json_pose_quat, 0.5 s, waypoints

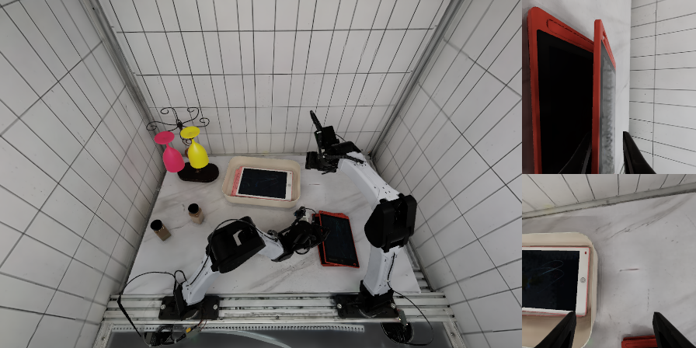R 484 -182 211, 54 1 -84, -11 -99 -9, 70. L 253 -204 60, 40 -84 -37, 1 -40 92, 25. Camera -119 51 892, 63 0 -77, -1 -100 -1
{"right": {"position": [0.484, -0.182, 0.211], "rotation": [0.026, -0.957, 0.065, -0.282], "gripper": 0.070}, "left": {"position": [0.253, -0.204, 0.060], "rotation": [0.534, 0.820, 0.117, 0.168], "gripper": 0.025}}

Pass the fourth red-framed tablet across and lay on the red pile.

{"right": {"position": [0.482, -0.190, 0.199], "rotation": [0.006, -0.962, 0.056, -0.266], "gripper": 0.071}, "left": {"position": [0.260, -0.184, 0.032], "rotation": [0.481, 0.849, 0.112, 0.185], "gripper": 0.034}}
